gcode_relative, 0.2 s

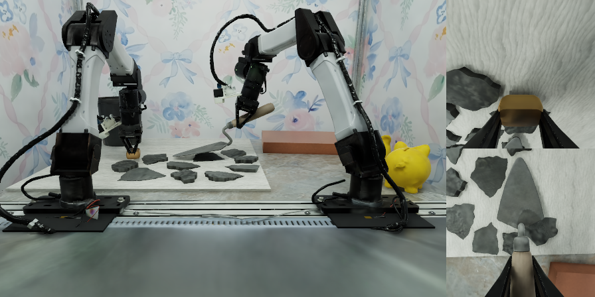R 381 -60 128, 2 31 -95, 100 0 2, 27. L 366 294 43, 0 0 -100, 98 19 0, 51. Camera -598 2 275, 97 -1 -23, -1 -100 0

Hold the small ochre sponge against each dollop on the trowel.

T1 G91 G1 X-0.5 Y0.0 Z-1.5 A-0.1 B0.2 C0.1 S0.0
T2 G91 G1 X-0.2 Y-0.3 Z-0.5 A0.0 B0.0 C0.0 S39.6
